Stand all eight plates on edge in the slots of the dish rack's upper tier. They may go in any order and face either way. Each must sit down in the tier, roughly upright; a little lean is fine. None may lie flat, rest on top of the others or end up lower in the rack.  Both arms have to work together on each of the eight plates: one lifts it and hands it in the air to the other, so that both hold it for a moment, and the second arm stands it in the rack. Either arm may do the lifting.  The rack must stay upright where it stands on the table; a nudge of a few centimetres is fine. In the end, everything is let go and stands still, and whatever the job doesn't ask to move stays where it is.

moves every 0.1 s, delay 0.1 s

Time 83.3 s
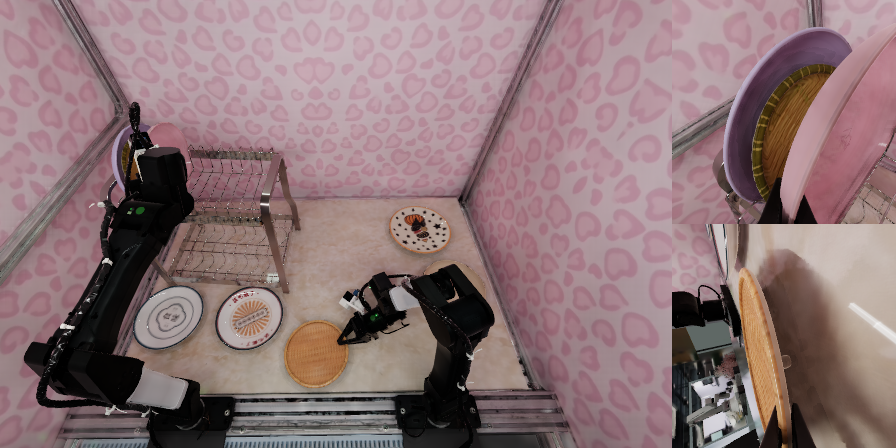C550 R501717324417545466542589515005 L388615384428522566570521569008

R501503500 L498503497497499501493
R501503500 L498503498496499501493
R501503501 L498503498497499501493
R501503500 L498502498497499501493
R501503500 L498502498497499501493
R501503500 L498502498
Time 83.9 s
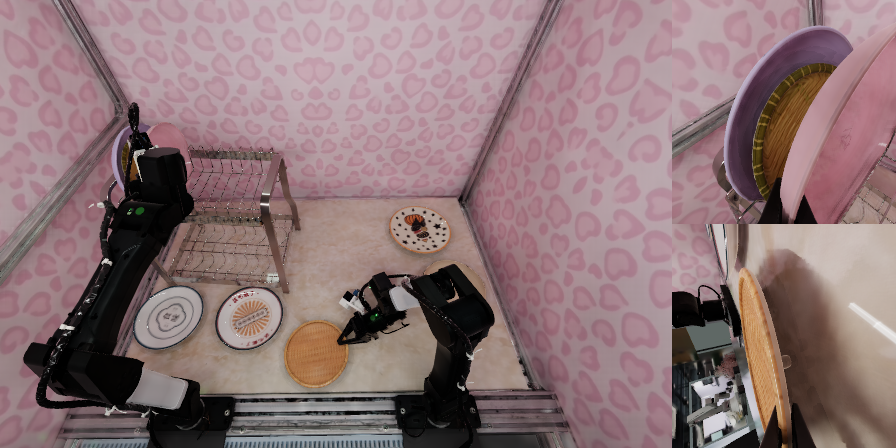C550 R501717324417545466542589515005 L388615384428522566570521569008

R501502500 L498501499
R501502501 L499502499
R501502501
R501502500 L500502501
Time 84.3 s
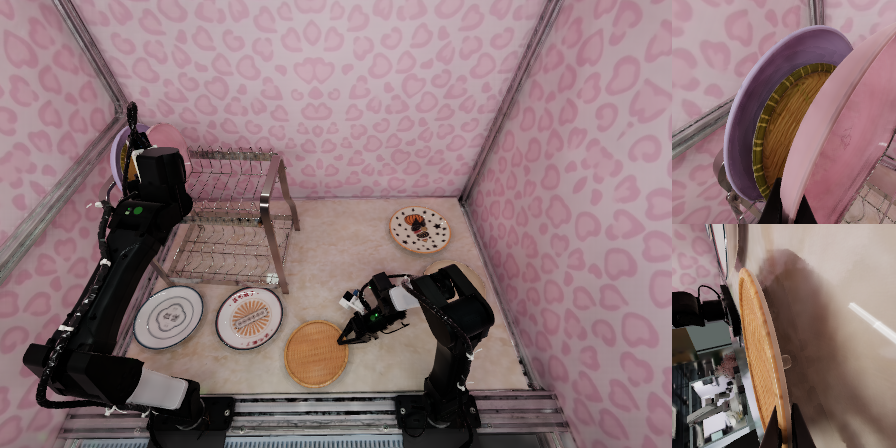C550 R501717324417545466542589515005 L387615383428523566569521569008

R501502500 L500502501
R501502500 L500502501
R501502500 L500502501
R501502500 L500502501
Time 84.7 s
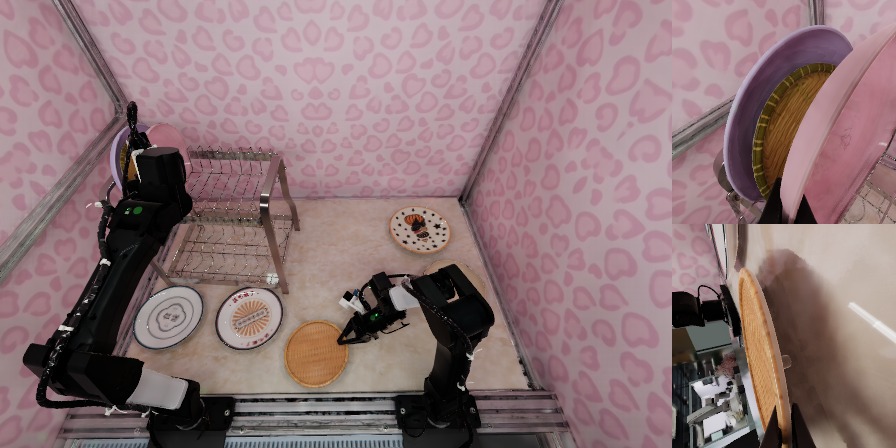C550 R501717324418545466542589515005 L387615383428523566569522569008

R501502500
R501496500 L500502500499500501514
R501490500500500501496 L500502500499500501509
R501475500499500503496 L503501499500500501507
R500462500497500506496 L507495500506501498500
R498449500496500511496 L515492492507501497500
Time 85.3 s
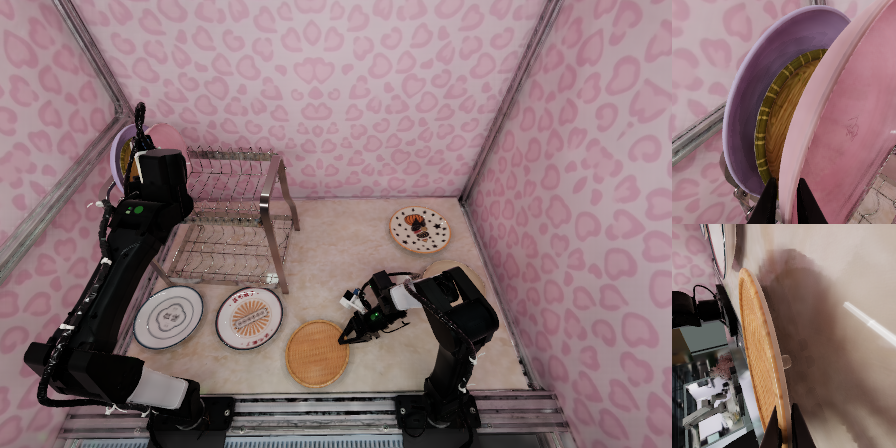C550 R502715324420549466546587517005 L386616382426525563567530568017

R494439499494500516496 L522489485507502497500
R491440498492500520496 L521487484508502496500
R487435500493501522496 L522481477510505494500
R485430502494503525496 L522476470513508492500
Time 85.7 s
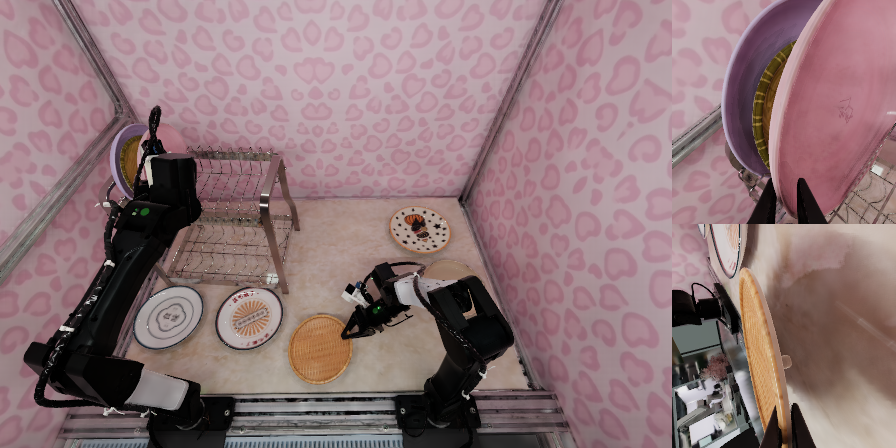C550 R503708325422554467550584520005 L390618379425525561566537566017

R484432503494503525496 L520476472513509491500
R481426506495504527496 L519476473513512488500
R480423508496505528496 L519480478512515485500
R481428505495504528496 L521485486510516485500
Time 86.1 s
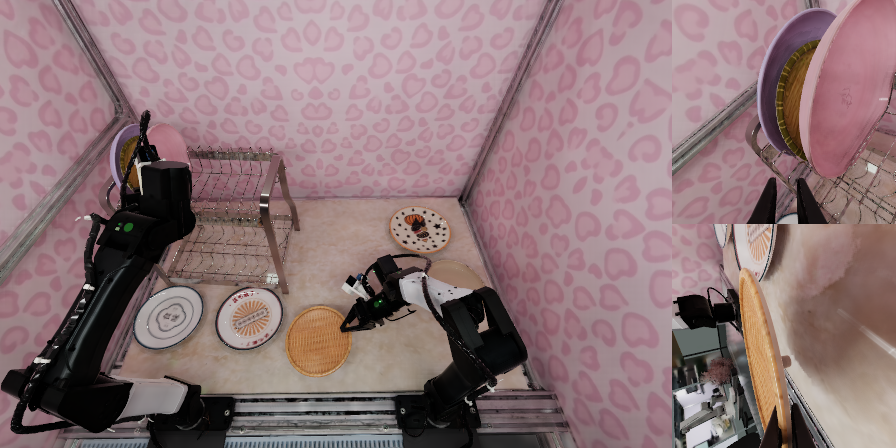C550 R502699327420553472548585521005 L393613369429526565570535562017

R481423506498503529496 L526486491510519480513
R481421507499501529496 L530486494510520477513
R482429504498499527496 L528486498511517478508
R484435501498497527496 L525487499511514480500
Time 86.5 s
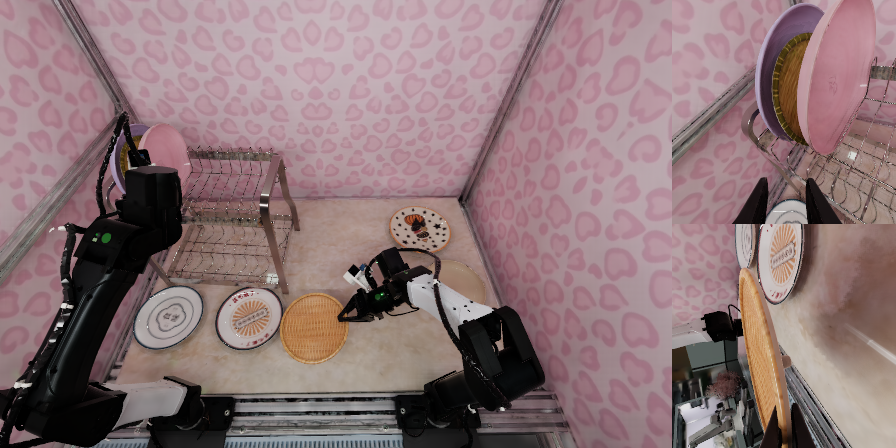C550 R501690330415549480546587520005 L396613365437532571577531555029

R485432499499496527496 L528485496510515478500
R486425499501496527496 L532483494510518475500
R486428497502494527496 L529481495511516477500
R487433496503492526496 L527485498510513480500
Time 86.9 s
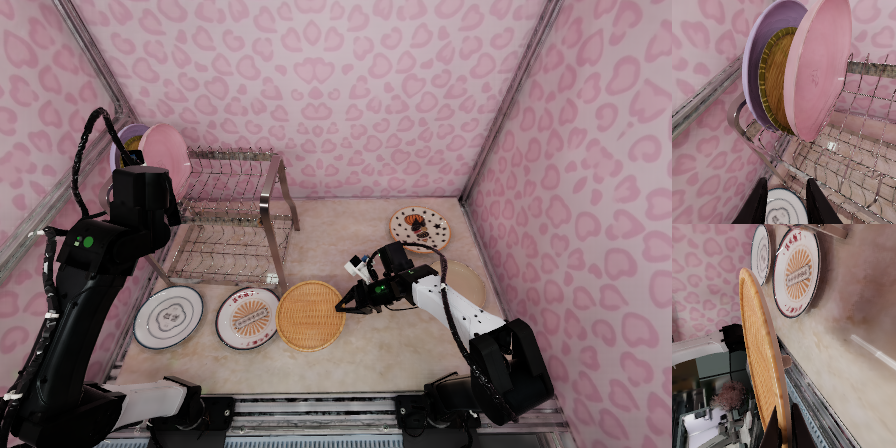C550 R499682333412546487543588519005 L399612362447539575585523548030

R488432495503492525496 L529485495509515478500
R488424495504492525496 L534482492508517475500
R489428493505491525496 L531480494509515477500
R490432492505490524496 L527482496509512479500
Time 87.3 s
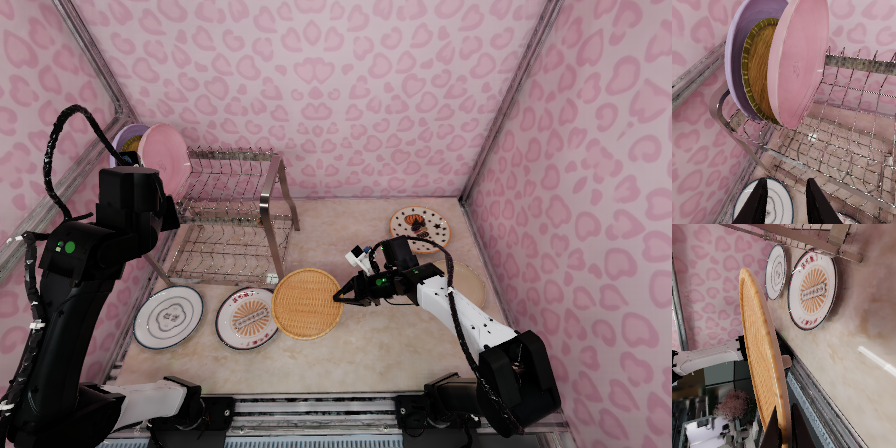C550 R498672337409540494538590520005 L404612359461546580592512538030

R490433491505489523496 L530485495507514478500
R490426492506490523496 L534483492507517475500
R491429490507489523496 L531480494508515477500
R492434487508488521496 L527481497508512479500
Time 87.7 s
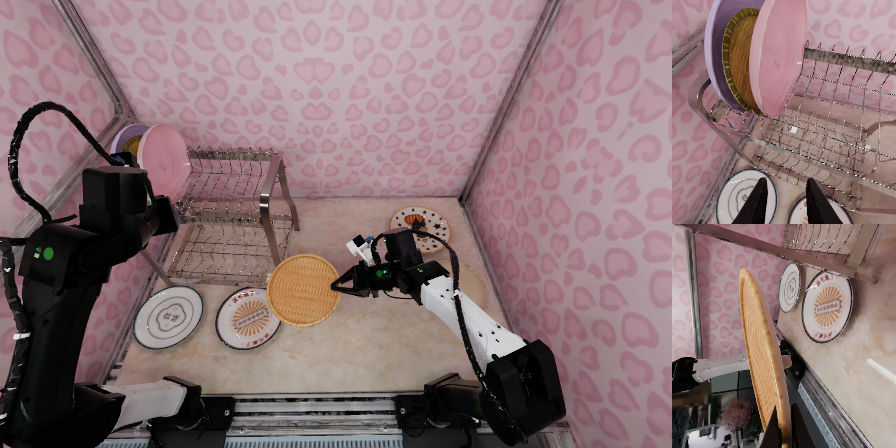C550 R496663340406535499534592521005 L408611356473551582596503530030

R492433487509487521496 L530481494507513478500
R490427490509488521496 L534478491507516475500
R491428489510488520496 L533478492507515476500
R490423490512488520496 L535478491506516474500
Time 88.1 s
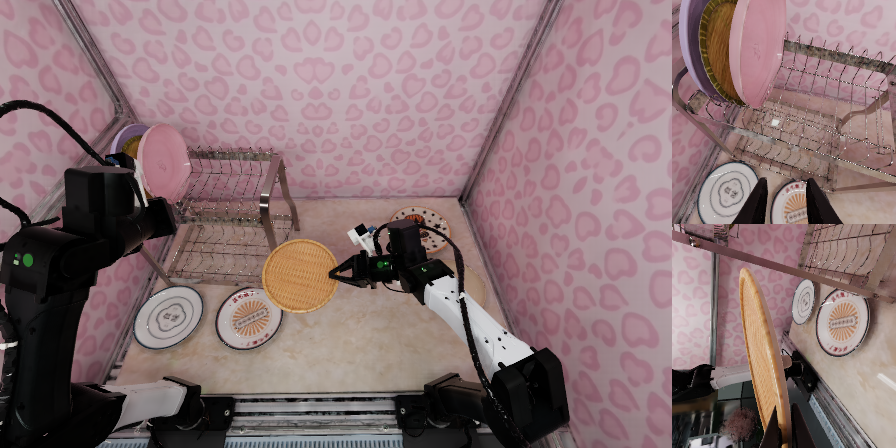C550 R495654343404528505528593522005 L412610353486555583597492521030

R489422491513489519496 L538478490505518473500
R490430490513489517496 L536478492505516475500
R489431494513490516496 L538477491505517474500
R488434498512492516496 L541477489504518473500
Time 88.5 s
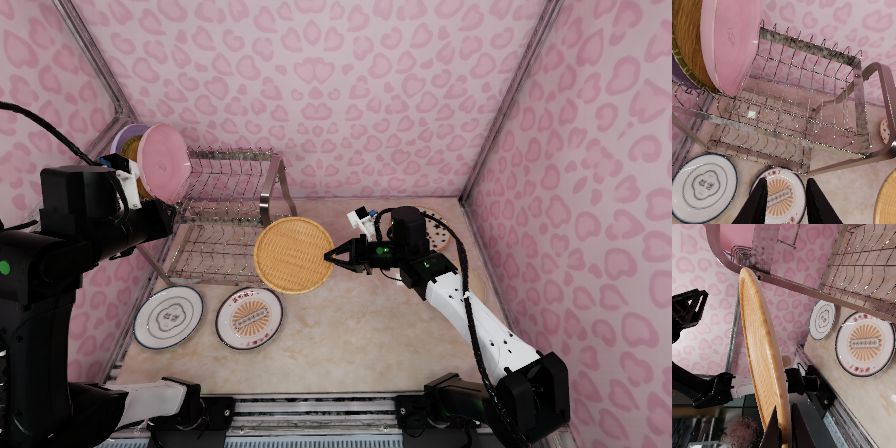C550 R493642347402520509522594527005 L417608350501557582597479513030

R489441497511491514496 L536477491505516475500
R486442501512492514496 L538475491505518475500
R484442504512494513496 L540474491504519474500
R485447502512493512496 L537472492505517476500
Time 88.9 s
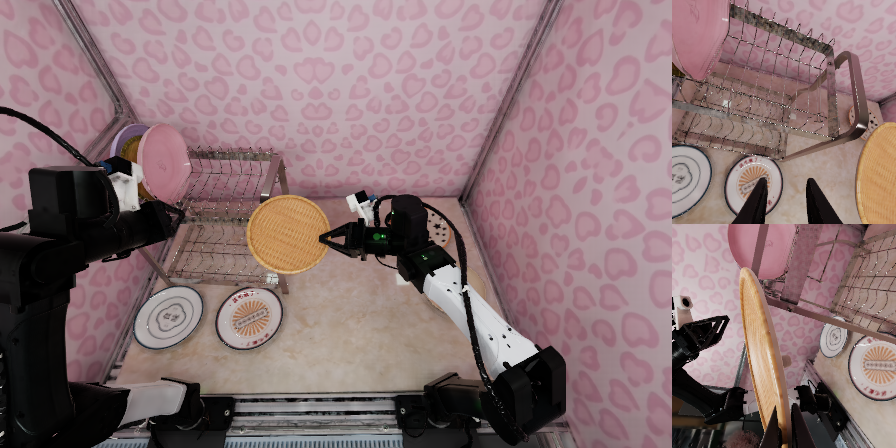C550 R490631353402513516517594529005 L423608347520559578593464504030

R486450502512493511496 L538473492505517476500
R487454501511493511496 L536474493505517477500
R486456500511493510496 L534474494505516478500
R487458497511492509496 L531475495505514480500
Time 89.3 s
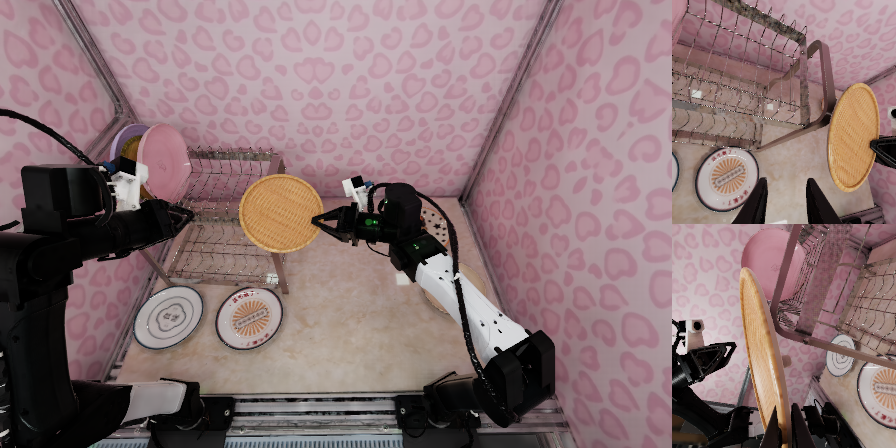C550 R486625359403509522515594530005 L428607346534558574588453497030

R489460493511491509496 L532476497505515480500
R491462490511490509496 L530476499505514480500
R491465487511489508496 L529476501505514480500
R492465486511488508496 L528473501507513481500
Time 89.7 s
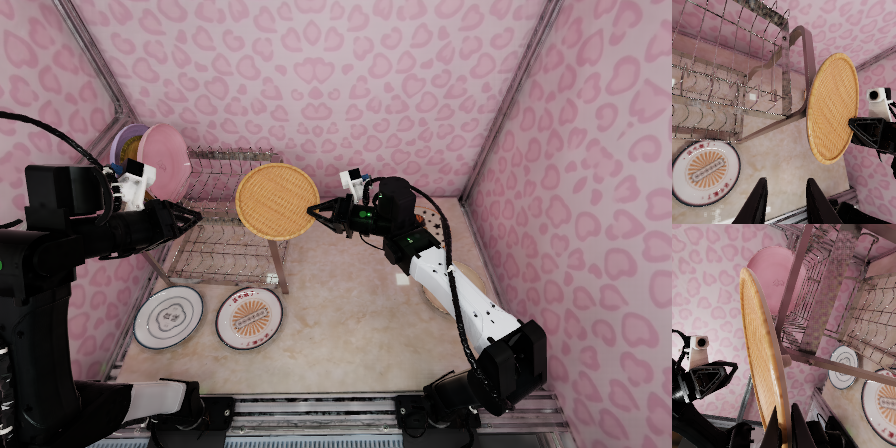C550 R484623364404507527515594530005 L433607344546556569582443493030

R492465484512488508496 L526472501508512483500
R493466482512487507496 L525472501508512483500
R494466480512487507496 L525471502508512484500
R495467479512486507496 L523472502508511485500
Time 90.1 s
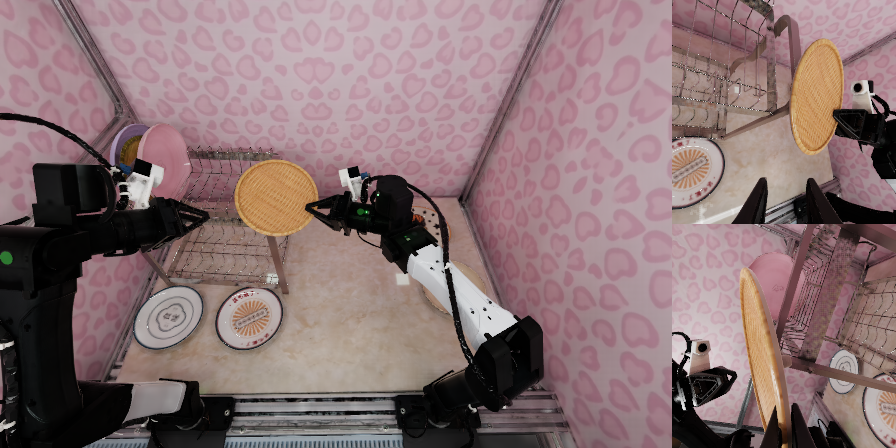C550 R483622366405507529515594529005 L436607345554554564576436489030

R495468478511486507496 L520473501508509486500
R495469478511486507496 L517473500508508488500
R495469478511486507496 L515473499509507489500
R495471479511487506496 L514473498509506490500
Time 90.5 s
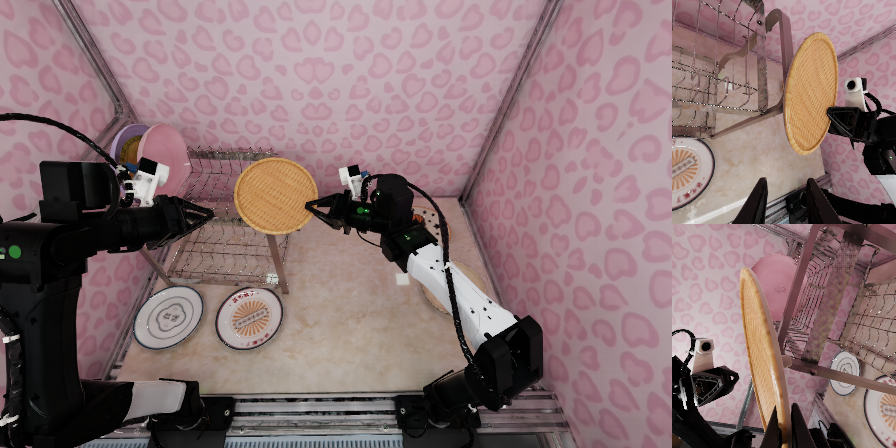C550 R483621367404505529514594531005 L439607346559552561572432488030

R496477480509487505496 L513473498509506490500
R496486482507488503496 L512475498509506492500
R496493485504490502496 L510478498509505494500
R497499489502493500496 L507482498508504496500
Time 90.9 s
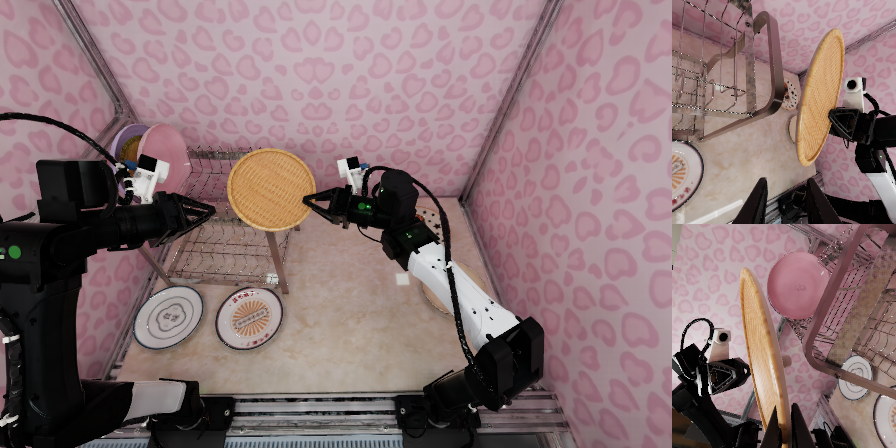C550 R482614364403498523508592539005 L441604346564547561568428485030

R498501492500495500496 L505487499506503497500
R499502496 L502493500503501499500
R500502498 L501498502
R500503500 L500501502
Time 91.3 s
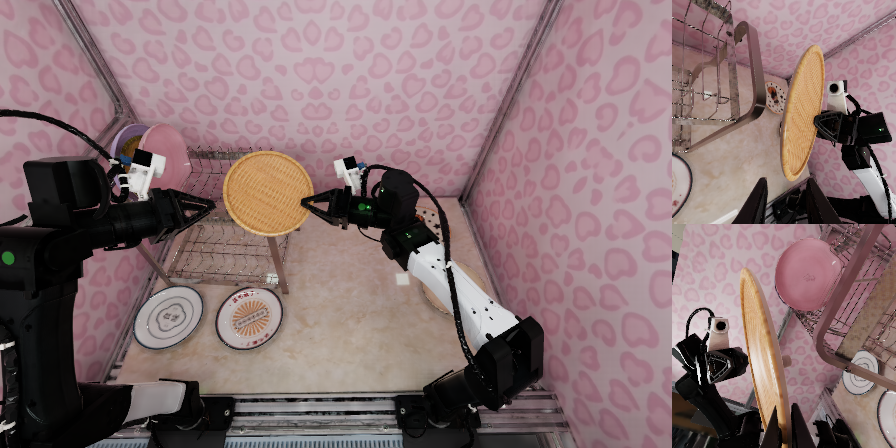C550 R481613361402497518505591541005 L442600345567541562565427478030

R500503502 L499502502
R500503502 L499502502
R500503502 L499502502
R500503502 L499502502
R500503501 L499502501
R500503501
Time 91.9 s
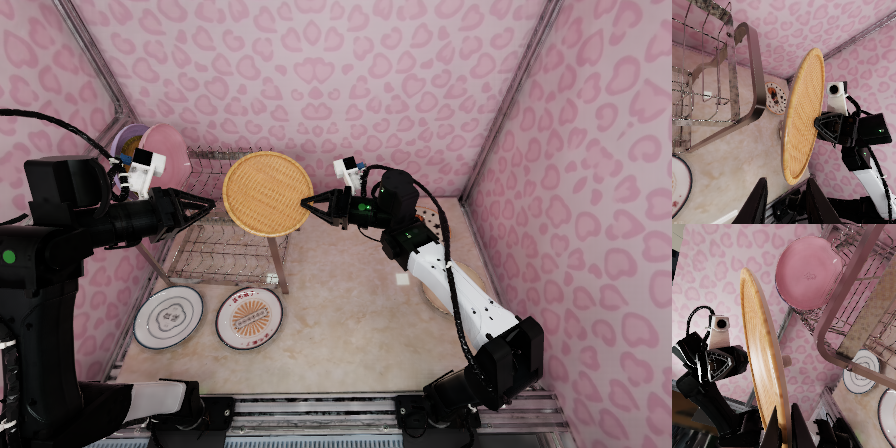C550 R481613361402497517505591541005 L442600346567541562565427479030

R500503501
R500503501
R500503501 L502502501500501500500
R500503501 L503503503
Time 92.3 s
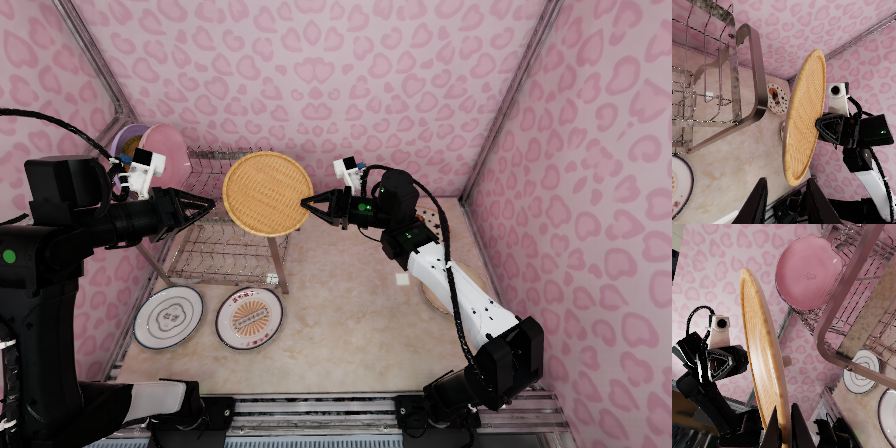C550 R481613361402497517505591541005 L442600346566541563565427479030

R500503501 L508506507500502499500
R500503501 L512509512500503499500
R500503501 L509507510
R500503501 L508503510
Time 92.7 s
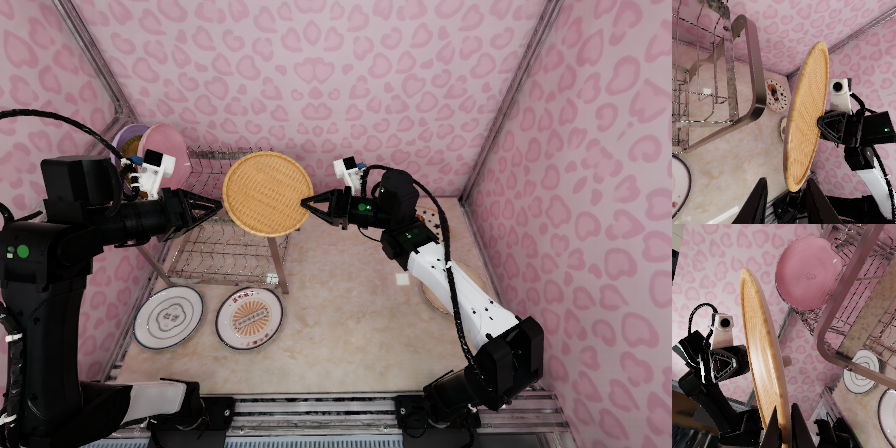C550 R481613361402497517505591541005 L444602347568542560565427478030

R500502501 L508502511
L509504511
L507503510
L503501508
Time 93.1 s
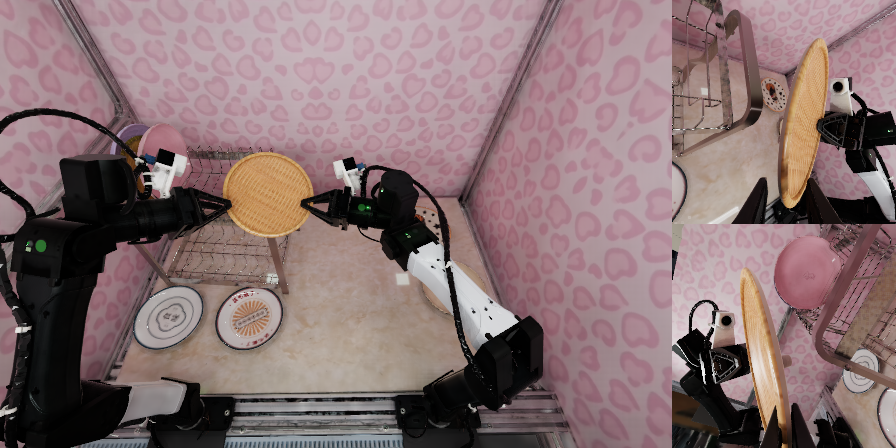C550 R481614361402498517505591540005 L447604349569542559564427477030

L503501508
L504503508
L506504508
L505504507
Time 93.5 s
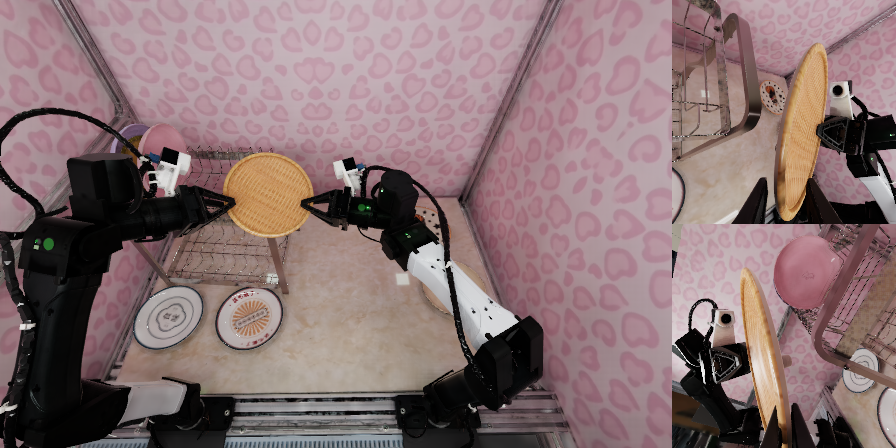C550 R481614361402498517505592540005 L449604351569541560564427476030

L503502506
L501501506
L501502505
L501502504
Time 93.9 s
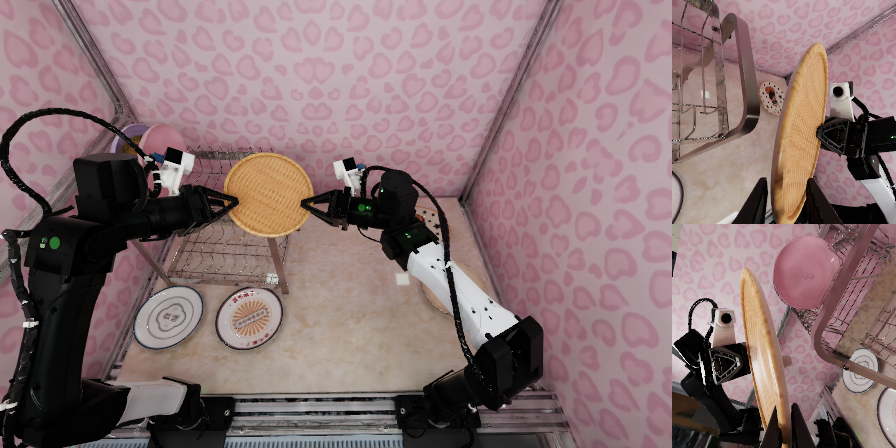C550 R481614361402498517505592540005 L450604352568541560564427476030

L501503504
L501503504499500499470
L501502503499500499470
L501500501500500499489
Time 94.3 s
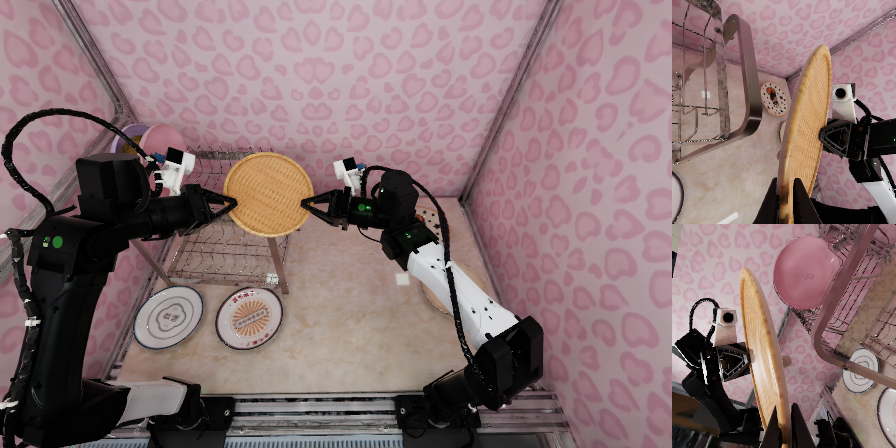C550 R481614361402498518505592540005 L450605353568541561565427477009

L502499500501501499495
L502499500501501499495
L502499499501501500495
hold
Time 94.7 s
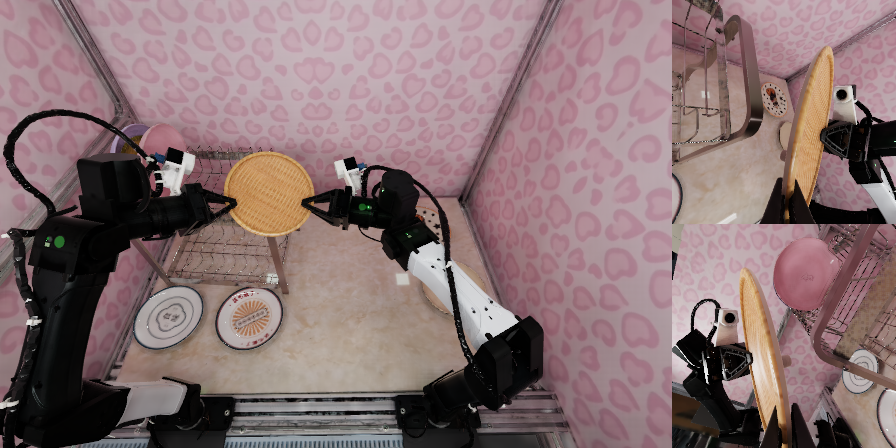C550 R482614362402498518505592540005 L450605353568541561564427478006

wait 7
R500500499500500500522
R500500499500500500522
R504500498500500500516
R512500501 L495499502
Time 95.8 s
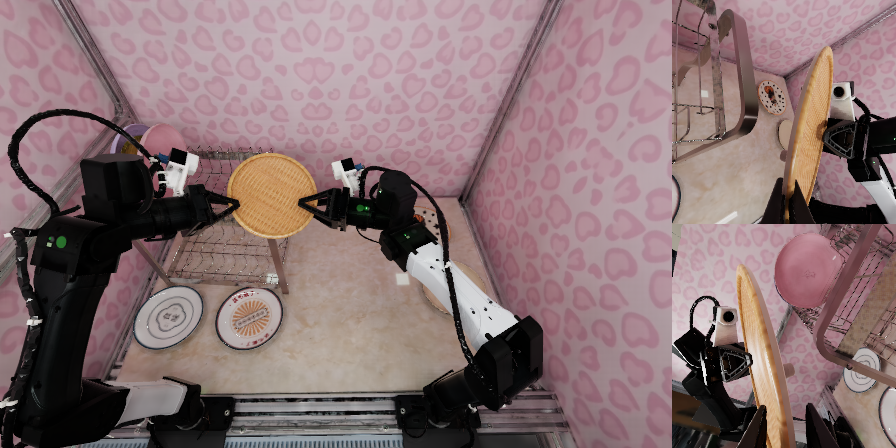C550 R480614361401498517505592540025 L451605353569541560564427476006

R526502500 L495499502
R539504496 L496499501
R548508495 L496498501
R548509492500499500500 L496497501
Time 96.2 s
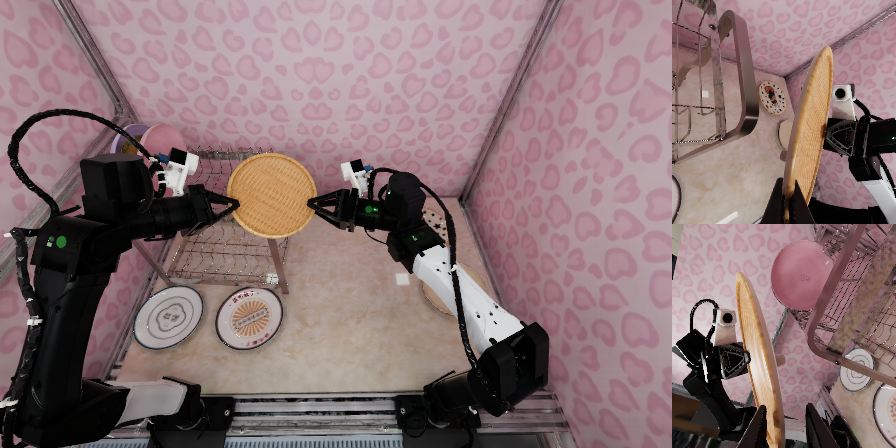C550 R485615361402498519506592539025 L451605353569541560564427476006

R540510491499498500500 L498497501
R537517492495501498500 L496493501502498501495
R537522493492503497500 L493489502504497502495
R537525494491505497500 L490485502506495503495
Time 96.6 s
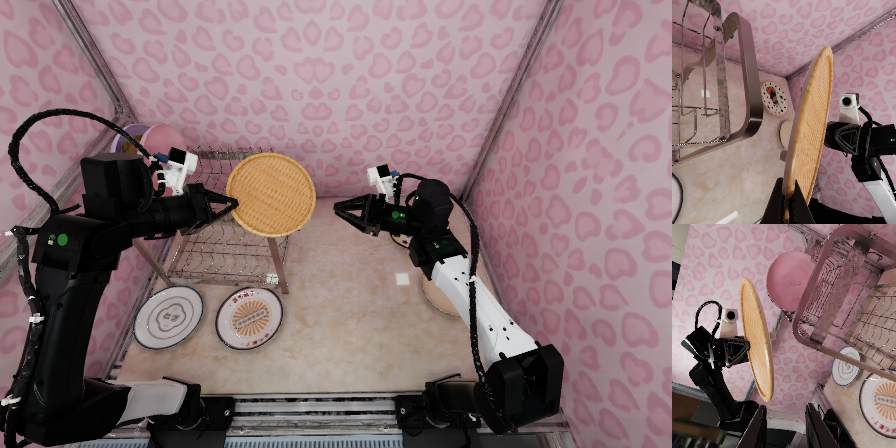C550 R499618361403499523508592539025 L450606354568541560564427477006

R537530495488508496500 L486483504507493504495
R537535496486509495500 L484483506507492505495
R536536496486510495500 L483484508507491506495
R537538495485511495500 L481485510507490507495
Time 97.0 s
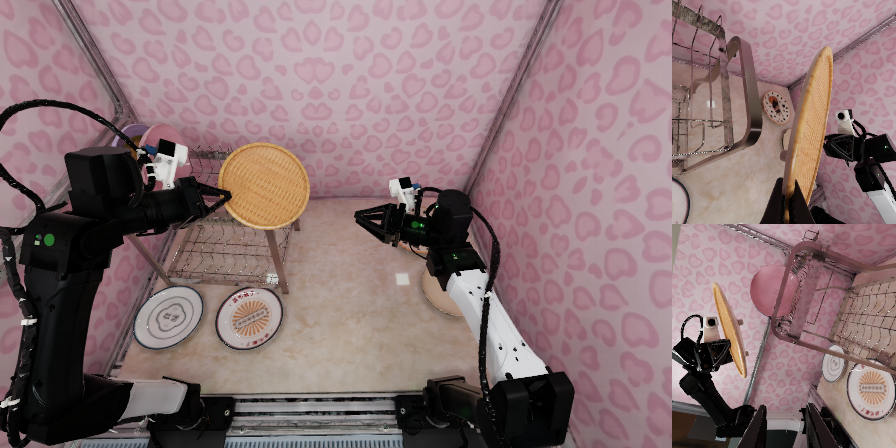C550 R512625361406505534515595528025 L447601355565539566567430475006

R536540493484511495500 L479485511508489508495
R535539493485511495500 L477485512508489508495
R536539492485511495500 L476486513508488509495
R537541492484512495500 L475486514508488510495
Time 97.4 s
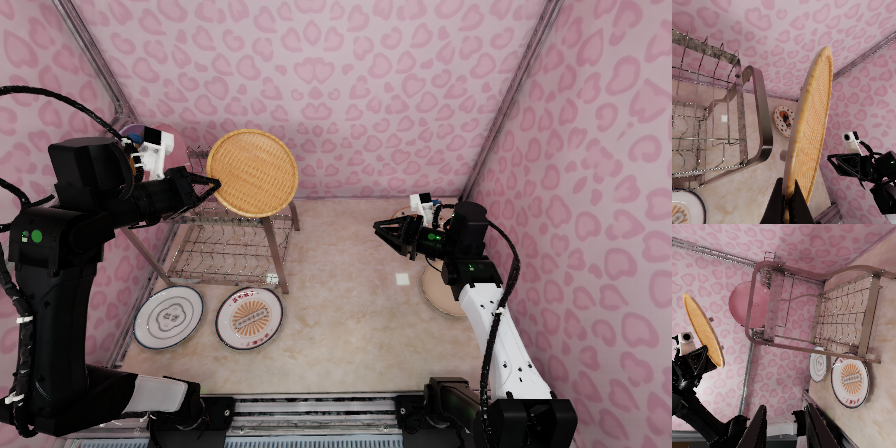C550 R523634360411514544522596515025 L443596358557538573574437476006

R536540491484512496500 L475487514508488510495
R535541489484513496500 L474489516508487511495
R535541488484513496500 L473491516508486512495
R534540487485513496500 L473491516508486512495
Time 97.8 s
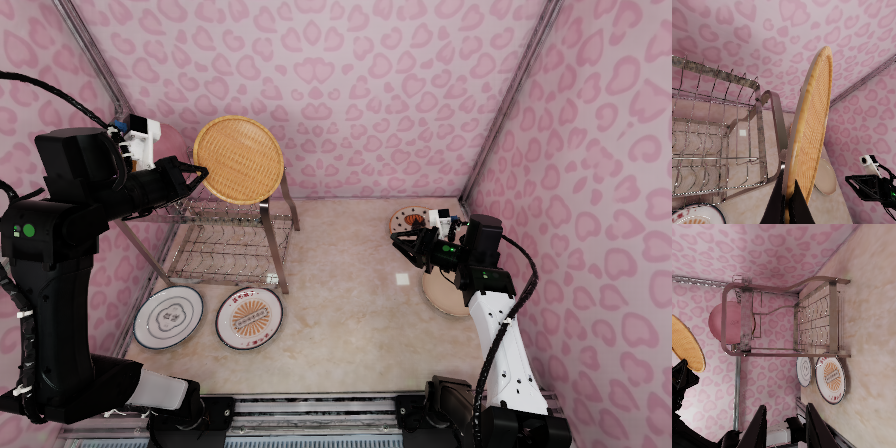C550 R534643359419524554528596499025 L437593363546536581581446478006

R534540486485513496500 L472492517507486512495
R534541485485513496500 L471491518508486513495
R533539485485512496500 L472492517508486513495
R533540484485512497500 L472494517507486513495
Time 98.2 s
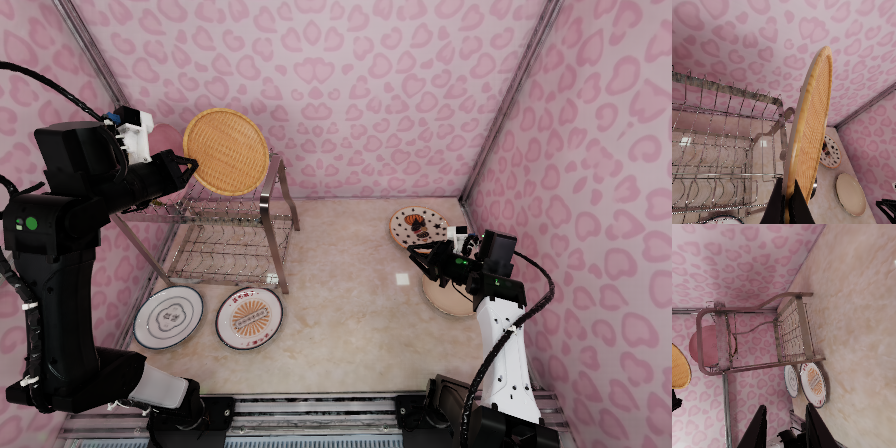C550 R545653356430535562531593483025 L430593368534537587589456484006

R532540483485513497500 L471492518508486514495
R531541482485513498500 L472493520508486513495
R530540482485513498500 L472494520508486514495
R530539482486513497500 L472495519508486514495
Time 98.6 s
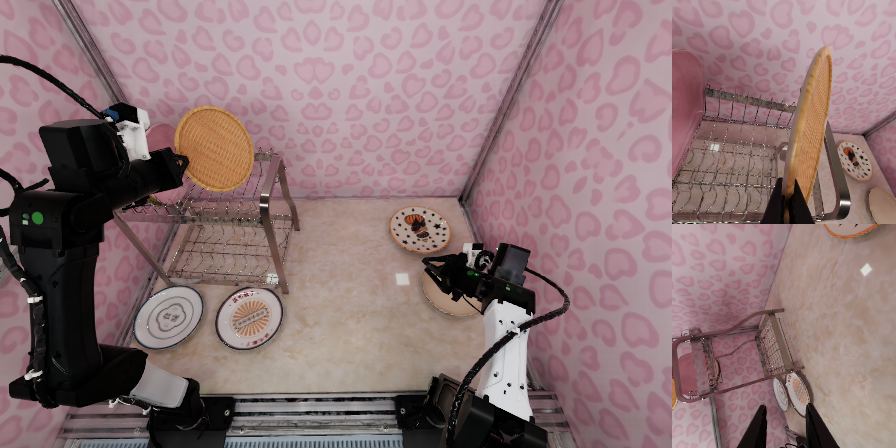C550 R556663353441546567532589467025 L424594372520538590595469492006

R529538483486513497500 L472495518508487514495
R529539482486513498500 L472493516508486514495
R529540482486514498500 L472491513509486515495
R528539483486513499500 L473489510509486514495
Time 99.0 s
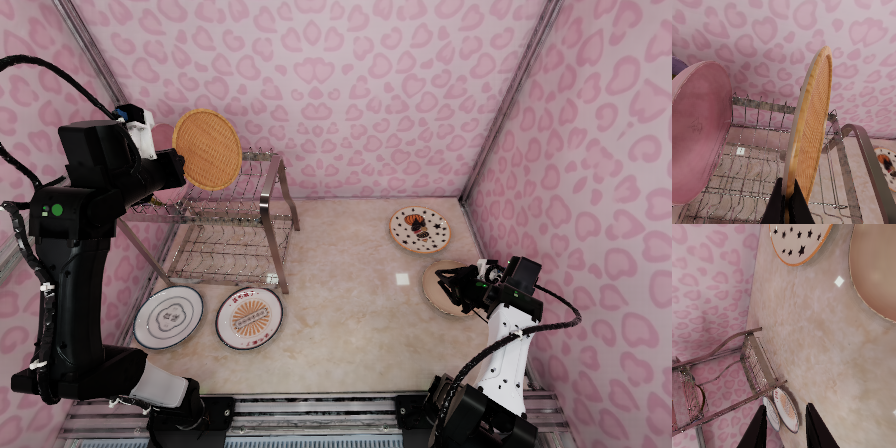C550 R565671350452555569531584455025 L419597377509539592598480499006

R527540483486514499500 L473490508509486515495
R528541484486514498500 L474488505509486515495
R527540484487514498500 L474486503509487515495
R529539487488515498500 L475485501509487515495
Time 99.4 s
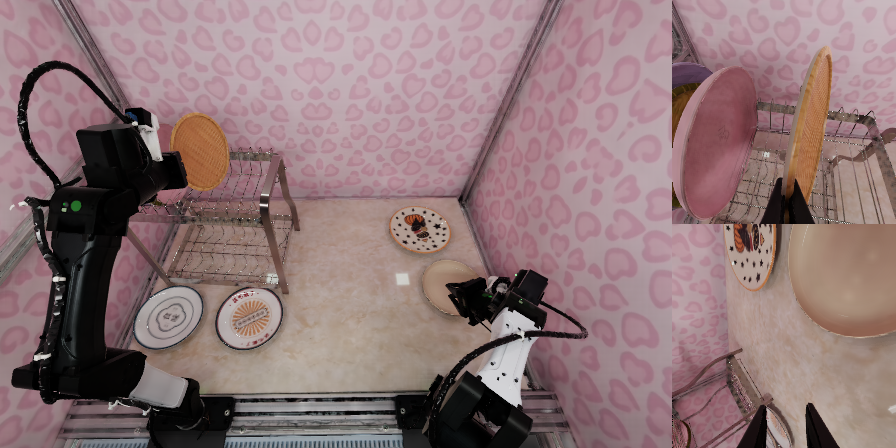C550 R574682346464565567526576441025 L413602382495539592600495507006

R531539488488516497500 L475486500509486515495
R530538488489516497500 L476487499509487514495
R528536489489516498500 L477487497509487514495
R525533490491515498500 L480484496509488512495
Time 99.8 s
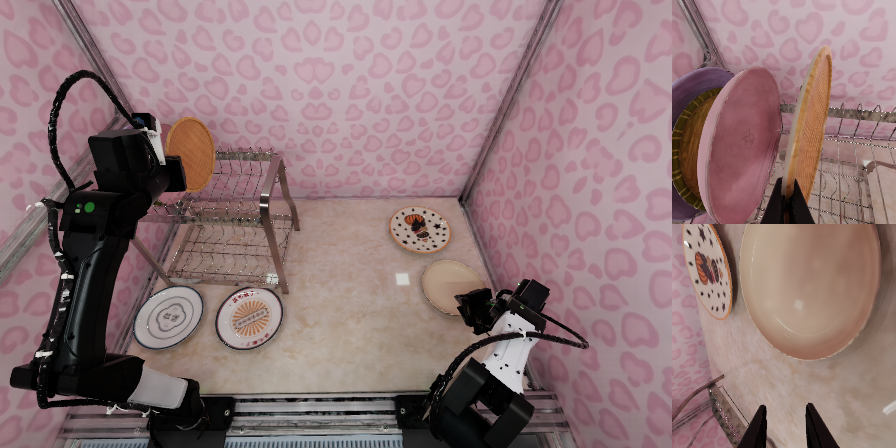C550 R582693343477574563521567429025 L407605384482537591598510516006

R521529492492514499500 L482482495509489511495
R518525492493513500500 L485480494509490509495
R516520493494511500500 L488481493509491507495
R512516494496509501500 L490481493508493505495
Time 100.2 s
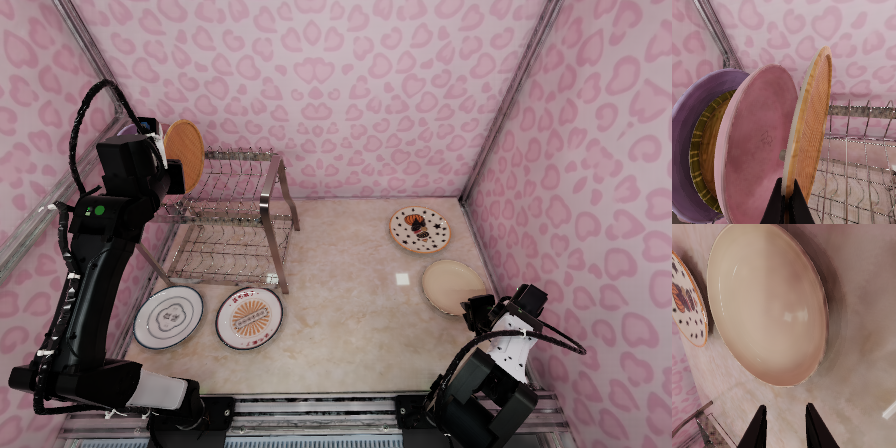C550 R589701342486579559516561422025 L403607385472533590595521522006

R508515493496508502500 L492482492508493504495
R506515493497508502500 L492482492508494503495
R506515492496507503500 L492484492507494503495
R506515492496507503500 L492484492507494503495
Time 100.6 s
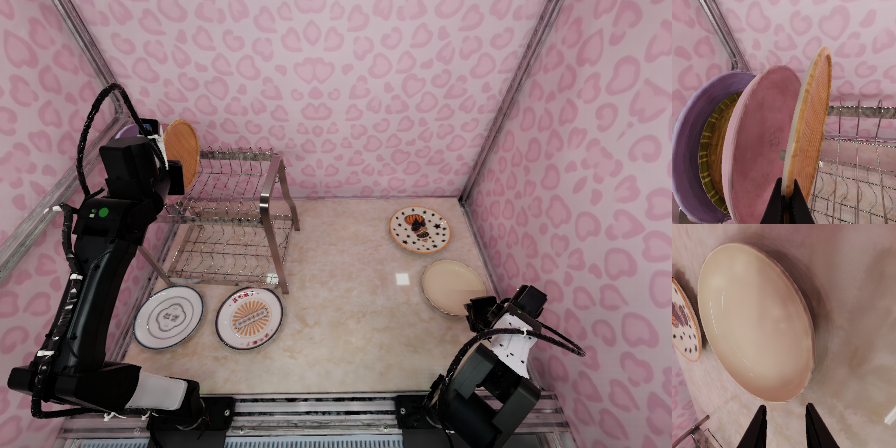C550 R592704342492581558513558420025 L402607385467531589593526525006

R506514492496507503500 L492484492507494503495
R505513493497507502500 L493484492507494503495
R502511493497506503500 L494483492507494502495
R500510493498505504500 L495482492507495501495
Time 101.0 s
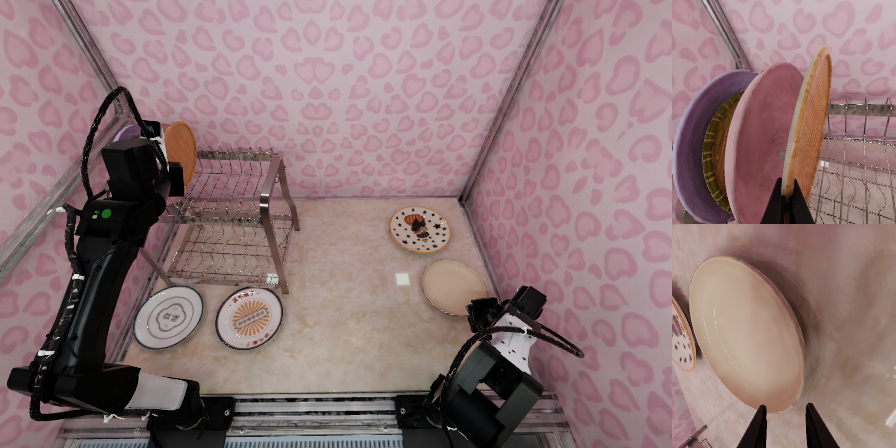C550 R594706341495582556511557418025 L401608386465530589592529526006

R499509493498504504500 L496482492507496500495
R498508493498503504500 L496483492507496500495
R498508493498503504500 L496485492506497500495
R498508492498503504500 L497489494504497500495
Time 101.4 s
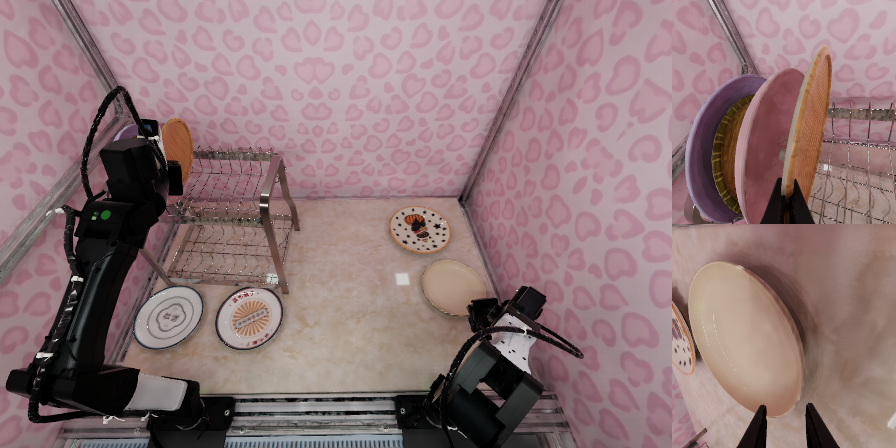C550 R595706341496583556510556418025 L400605384463526589591529530006

R498507493498503504500 L498495498
R498504496499502503500
R498502498 L501503503
R498501499 L501503503
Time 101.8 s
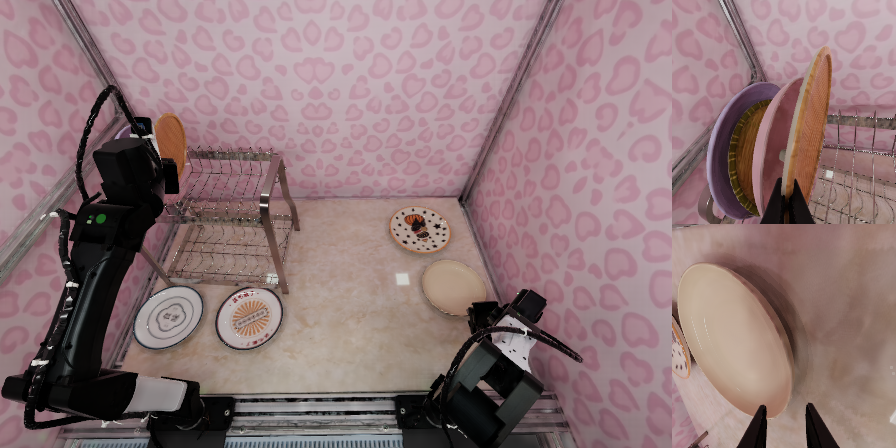C550 R595708340496583555507555417025 L399602383460523589590528533006

R498500499 L502503503
R498500500 L501503503
R498500500 L501502502
R498500500 L501502502
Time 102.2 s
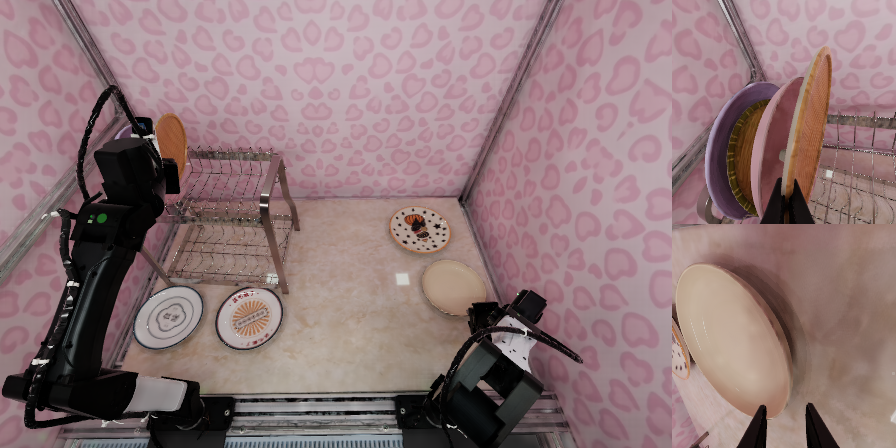C550 R595708340496583555506555417025 L399603383460523589590529533006

R498500500
hold
hold
hold
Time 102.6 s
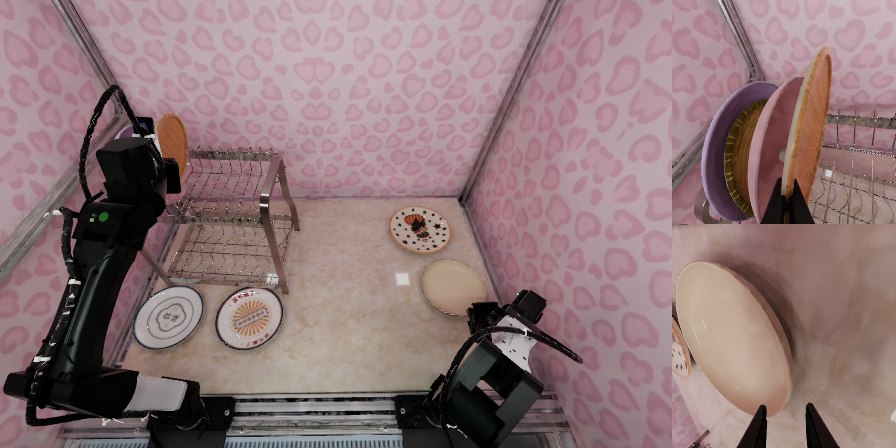C550 R594708340495583555506555417025 L399603384460524589590528533006

hold
hold
hold
hold
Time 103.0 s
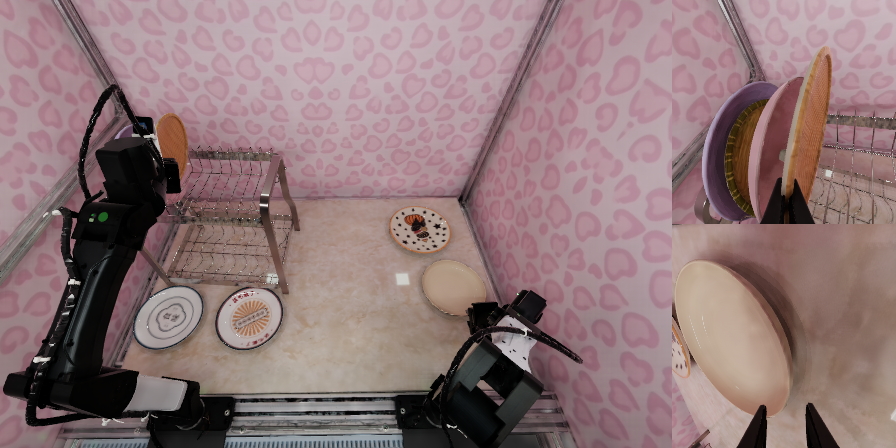C550 R594708340495583555506555417025 L399603384460524589590528533006

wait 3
R500502501 L499500499500501499495
R500505501 L499501499
R500511504502500499500 L497503499500502497495
R500516507503500499500 L496504498501502496495
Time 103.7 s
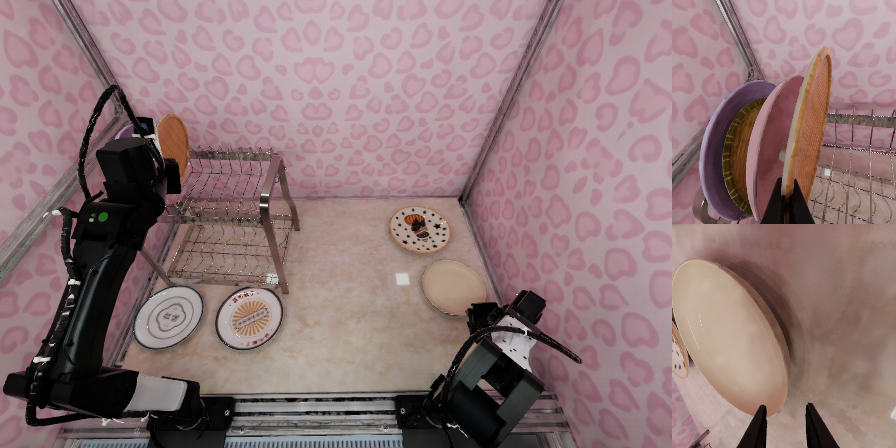C550 R594709339494584555505555417025 L400603384461524589590528532006

R502517512504500498500 L495508497500501496495
R503514517505500497500 L494512497500500496495
R505511521505500496500 L495513497500500497495
R506510521505500495500 L495513497501500497495
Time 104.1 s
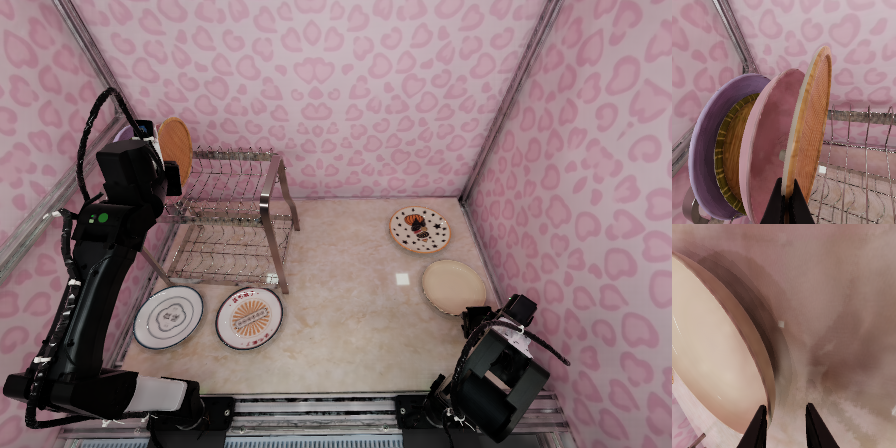C550 R592716341492584554504555416025 L400606384464527589592526530006

R506510516503500496500 L494510497503500497495
R506510511502501496500 L494507497504500497495
R506506507501502496488 L494506498505500496495
R505503505501501496488 L494505499505500496495
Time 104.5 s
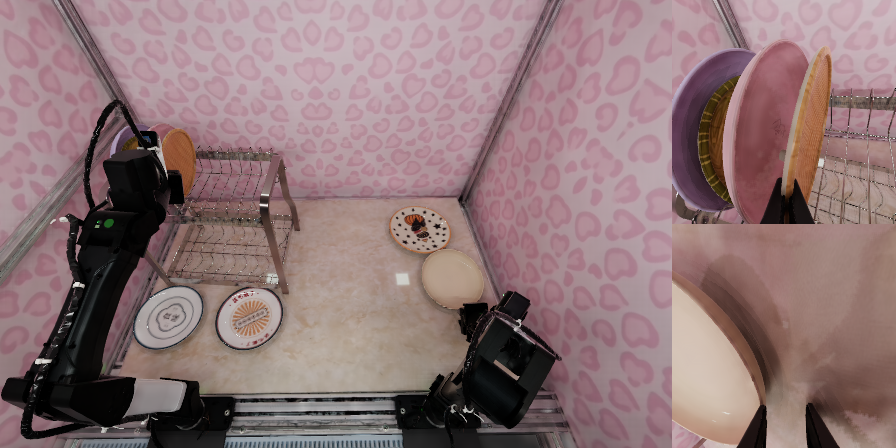C550 R592719345492582557505557418025 L399612384465530588593525529006

R505502503500501497494 L495502499505499496495
R506501503500501496500 L495501499505499496495
R506500503500501496500 L495501498505499496495
R506499503501501496500 L495502498504500496495
